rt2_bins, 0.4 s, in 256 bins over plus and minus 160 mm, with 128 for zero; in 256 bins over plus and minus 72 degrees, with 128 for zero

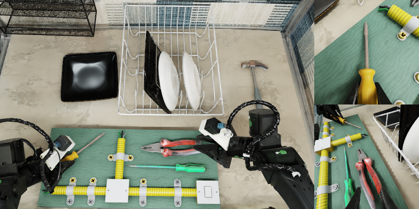R 229 -152 144, 28 80 -54, 92 -38 -9, 30. L 203 237 73, 44 -50 -75, -73 -68 2, 24. Camera 14 -6 881, 42 -3 -91, -3 -100 2

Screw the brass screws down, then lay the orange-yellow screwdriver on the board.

0 128 128 128 128 128 128 174 128 128 128 128 128 128 207
